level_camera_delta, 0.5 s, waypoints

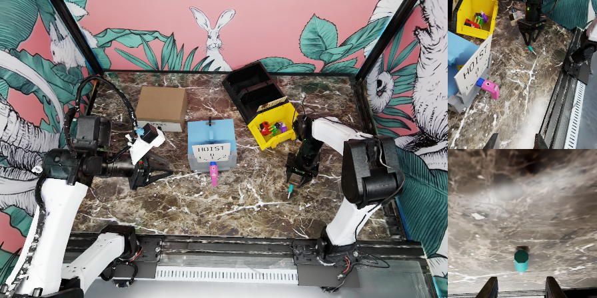R 239 835 317, -16 91 -37, 93 1 -36, 37. L -149 607 267, 81 55 18, 39 -30 -87, 29. Camera 875, 0 88 47, 100 0 0

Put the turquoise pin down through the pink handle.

R496519492500501500501 L500500500500500500501
